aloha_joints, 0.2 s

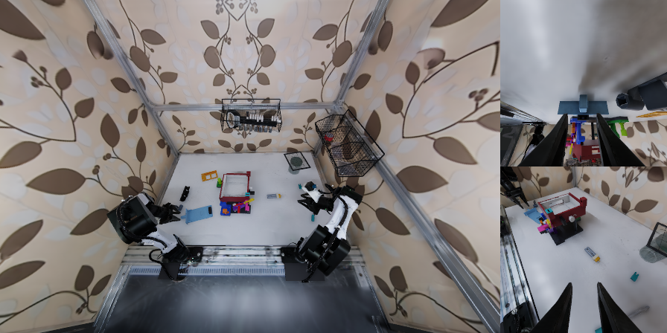R joints -41 69 59 -85 -55 -96, 212 -305 214, 50 66 -56, 80 -61 -1, 34. L joints 42 92 49 -63 27 -60, 192 378 45, 13 -49 -86, 96 27 -1, 38. Camera -140 -64 896, 64 2 -77, 1 -100 -2
[0.726, 1.608, 0.858, -1.099, 0.463, -1.047, 0.40, -0.715, 1.206, 1.024, -1.487, -0.968, -1.683, 0.36]

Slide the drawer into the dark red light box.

[0.692, 1.620, 0.806, -1.007, 0.469, -1.069, 0.40, -0.715, 1.206, 1.024, -1.487, -0.968, -1.683, 0.36]
